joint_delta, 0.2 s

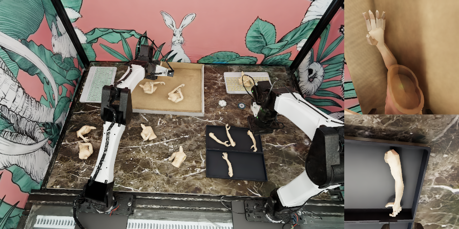R joints 10 94 66 -62 7 5, 282 -277 88, 1 -13 -99, 7 -99 13, 21. L joints -8 156 138 -28 3 94, 666 177 36, 67 -19 -72, -70 18 -69, 42. Camera -119 46 831, 54 3 -84, 5 -100 -1

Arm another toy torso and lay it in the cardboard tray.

R500500500500500500499 L500474476501502504501
